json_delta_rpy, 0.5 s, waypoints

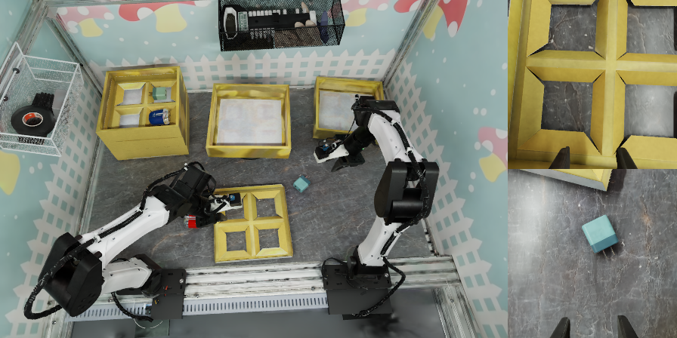R 320 -254 135, -11 40 -91, 96 28 0, 28. L 184 93 90, 9 -50 -86, -99 -11 -4, 30. Camera -121 2 979, 45 -1 -89, -2 -100 0

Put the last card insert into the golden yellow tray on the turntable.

{"right": {"position": {"x": 0.0, "y": 0.0, "z": 0.3}, "rotation": {"roll": 0.1, "pitch": 0.0, "yaw": -0.1}, "grip": 0.30}, "left": {"position": {"x": -13.1, "y": -12.6, "z": -16.9}, "rotation": {"roll": -1.8, "pitch": 2.2, "yaw": -3.2}, "grip": 0.33}}
